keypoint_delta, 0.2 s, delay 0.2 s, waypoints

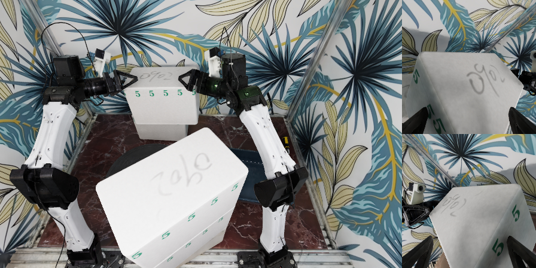R -27 435 587, -75 28 60, 63 59 51, 94. L -246 454 607, 79 23 56, 56 -64 -53, 94. Camera 877, 1 78 63, 100 -2 0

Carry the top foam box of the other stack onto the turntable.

R485488457494484473475482495 L511479457507492465525480493
